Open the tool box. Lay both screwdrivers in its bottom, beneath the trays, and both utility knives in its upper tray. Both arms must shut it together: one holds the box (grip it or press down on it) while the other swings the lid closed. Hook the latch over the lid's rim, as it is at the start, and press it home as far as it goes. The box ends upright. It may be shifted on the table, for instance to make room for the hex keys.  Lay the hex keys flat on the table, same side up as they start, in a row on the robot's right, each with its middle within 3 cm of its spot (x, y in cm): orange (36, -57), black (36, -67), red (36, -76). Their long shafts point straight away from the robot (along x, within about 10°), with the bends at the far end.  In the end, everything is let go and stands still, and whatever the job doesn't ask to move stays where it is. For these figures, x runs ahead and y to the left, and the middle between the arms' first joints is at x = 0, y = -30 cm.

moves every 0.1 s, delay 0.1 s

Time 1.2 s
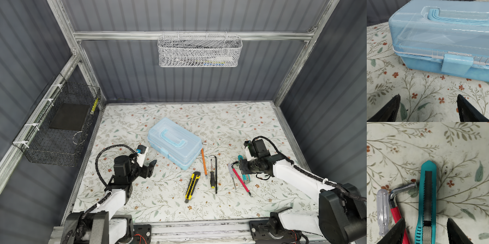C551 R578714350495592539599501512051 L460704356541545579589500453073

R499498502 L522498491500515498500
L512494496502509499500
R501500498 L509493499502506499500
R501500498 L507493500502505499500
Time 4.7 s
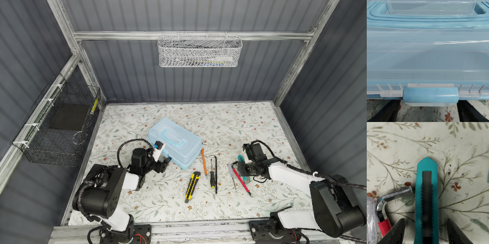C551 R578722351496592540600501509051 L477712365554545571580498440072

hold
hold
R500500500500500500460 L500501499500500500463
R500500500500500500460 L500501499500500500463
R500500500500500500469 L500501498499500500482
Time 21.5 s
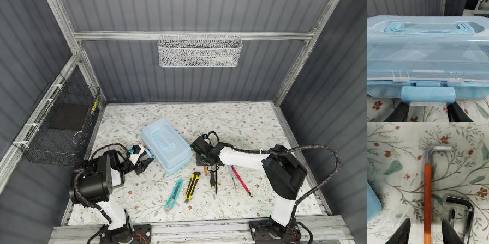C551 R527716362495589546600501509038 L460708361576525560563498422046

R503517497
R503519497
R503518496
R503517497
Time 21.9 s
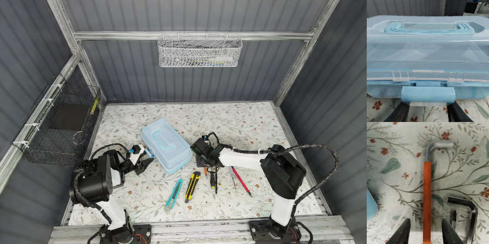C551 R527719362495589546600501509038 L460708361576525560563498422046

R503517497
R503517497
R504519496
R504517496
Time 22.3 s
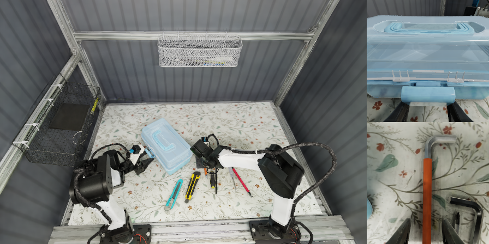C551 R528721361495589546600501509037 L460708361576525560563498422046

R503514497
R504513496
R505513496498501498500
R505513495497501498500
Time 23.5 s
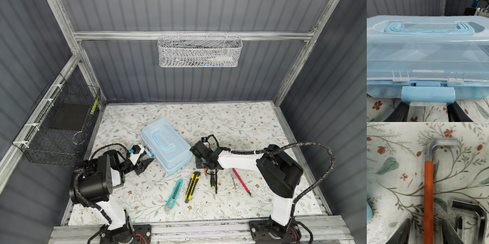C551 R527722363494587549600501509026 L460708361576525560563498422046

R501500499499500500485
R501501499499500500493
R501501499499500500493
R500501499499500500493
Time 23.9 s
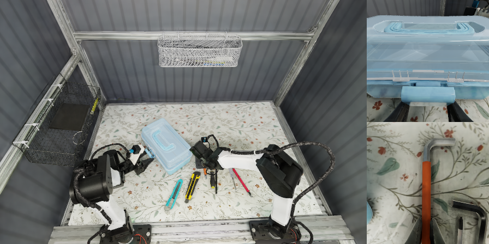C551 R527722363494587549600501509008 L460708361576525560563498422046

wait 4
R500478499 L500500500500500500518
R501456500 L500500500500500500518
R521444503 L500499500501501500513
R539437508503500502493 L501497500503502500500
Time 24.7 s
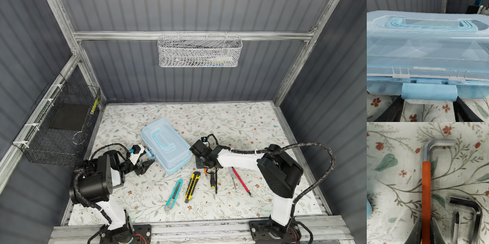C551 R528720361497589545600499509008 L460709361575526561564495423063

R561444516506501504493 L493491495504502500500
R576461518507501503493 L486486489504502500500
R581480515505499501493 L480481483504502500500
R577486515505496500493 L481478479504504500500
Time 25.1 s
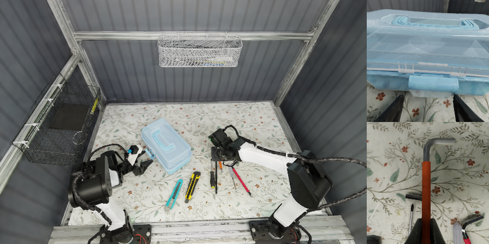C551 R549708364498590543600501503008 L456708360573527563566495425063

R571483519508494502493 L484481476502506499500
R568480522510493503493 L486484473501506498500
R554490523512493503493 L494491477500506497500
R541502522512492502492 L504495481500506496500
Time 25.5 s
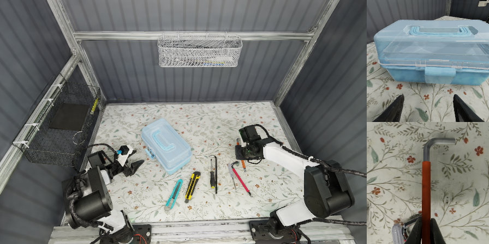C551 R577710366499592539600501499008 L447702357571527564567500426063

R518512519512491501493 L509497486500507495500
R502515519512492501493 L508495491501505496500
R495515521512494500493 L506493494503505497500
R496514523513496500493 L506493496503504497500
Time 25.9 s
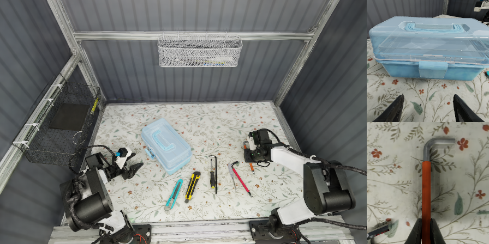C551 R586719365497592539600502502008 L448702353573528562565497424063

R497505520511497500492 L504493497503503497500
R497501513508497500492 L503495498502502498500
R498497507505498500492 L501496499
R498497505504498500493 L500498500
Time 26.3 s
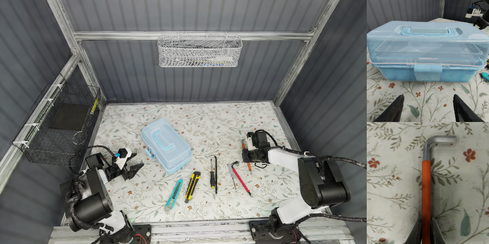C551 R585722369496589545600502504008 L449701352576525560563497422063

R498496505504498500493
R498496505504498500493
R498496505504499500493
R499496504503499500493
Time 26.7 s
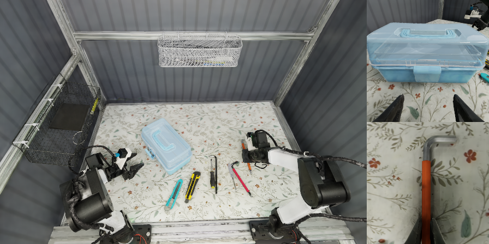C551 R585722370496589546600502505008 L449700352576524560562497422063

R499496504
R499496504
R499496504
R500496504
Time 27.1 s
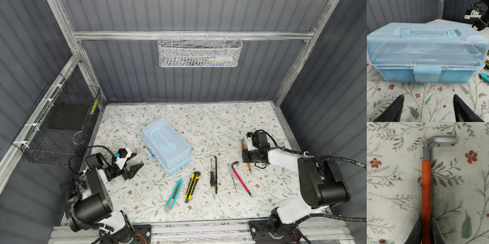C551 R585722370495589546600502506008 L449700352576524560562497422063

R500496503503500500514
R500496503503500500511
R500496503502500500508
R501497501
R501497501
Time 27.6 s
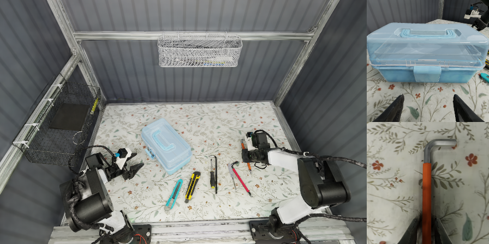C551 R585722370495588548600502506019 L449700352576524560562497422063

R500497501
R497476500
R493454498499501500500
R472447491497504500500
R454453482493507499500
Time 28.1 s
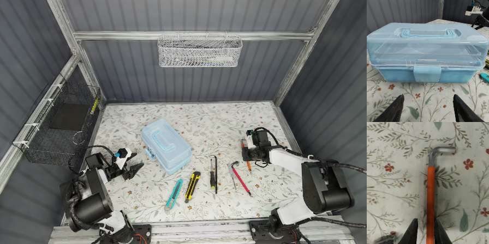C551 R582714371494587549600503508018 L449700352576524560562497422063

R440477466486510498505
R441492458482514497505
R448500460482518496506
R452505464483520494500
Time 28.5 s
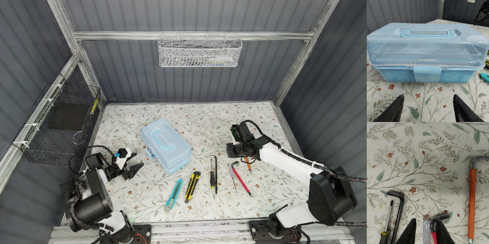C551 R557701364490589544599506510023 L449700352576524560562497422063

R469520472487519494500
R483533479490517494500
R501545488493514494500
R509550496496511494500
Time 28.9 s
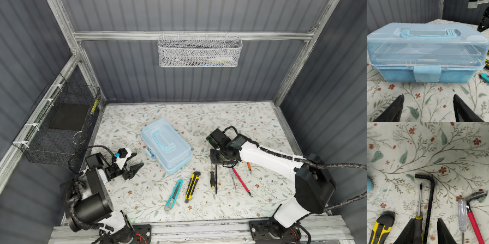C551 R542705355495594534600505500026 L449700352576524560562497422063

R510539499498508495500
R508523502500506496500
R506509505502505497500
R507507504501504496500
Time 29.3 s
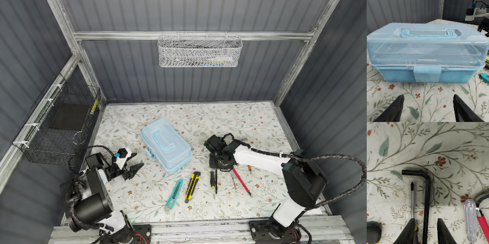C551 R543714353499595531600503495026 L449700352576524560562497422063

R508508501500503496500
R509508500499503495500
R508508499499503496500
R507507499499502496500
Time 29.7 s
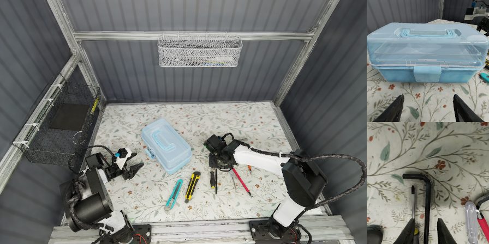C551 R543714354500595533600502493026 L449700352576524560562497422063

R505505498499501497500
R503502498
R502501498
R502501498
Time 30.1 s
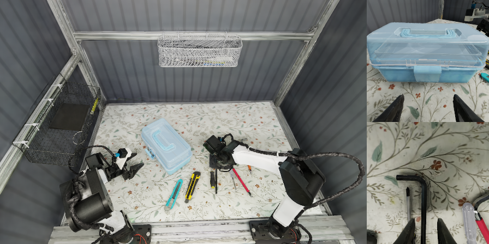C551 R544715355503594533600500492026 L449701352576525560562497422063

R501501499
hold
R500504499
R500506499
R500508499
R499509500500501501500
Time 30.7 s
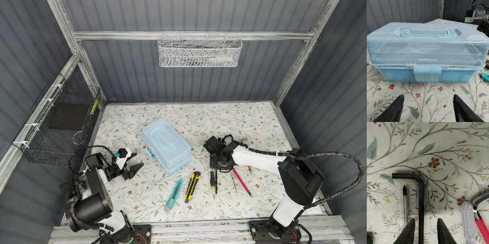C551 R545717354504595531600498492026 L449701352576525560562497422063

R497507502
R497506503
R496506503
R496507503
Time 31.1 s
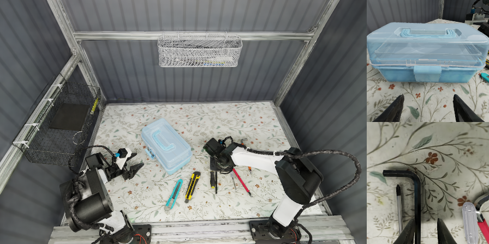C551 R546720353505595530600498491026 L449701352576525560562497422063

R500500500500500500500
R500500500
hold
hold
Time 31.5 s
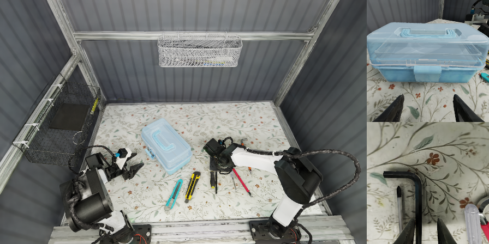C551 R545720353504595531600499491026 L449701352576525560562497422063

R498494502
R497489503
R496483504
R494479506
R494482505
R495487504
